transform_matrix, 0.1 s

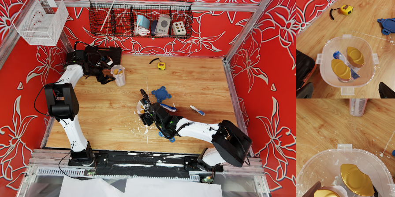R 252 16 94, 57 56 -61, 70 -71 0, 70. L 483 233 128, 37 -70 -61, -89 -46 -1, 92. Camera -112 -10 908, 48 1 -88, 4 -100 1
right matrix: 0.434 0.700 0.567 0.252 0.422 -0.715 0.558 0.016 0.796 -0.003 -0.606 0.094; gripper: 0.070
left matrix: 0.276 -0.886 0.374 0.483 -0.543 -0.464 -0.700 0.233 0.793 -0.010 -0.609 0.128; gripper: 0.092

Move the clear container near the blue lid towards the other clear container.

right matrix: 0.435 0.699 0.567 0.252 0.423 -0.715 0.557 0.015 0.795 -0.003 -0.607 0.094; gripper: 0.059
left matrix: 0.282 -0.880 0.381 0.494 -0.548 -0.474 -0.689 0.221 0.787 -0.014 -0.616 0.113; gripper: 0.093
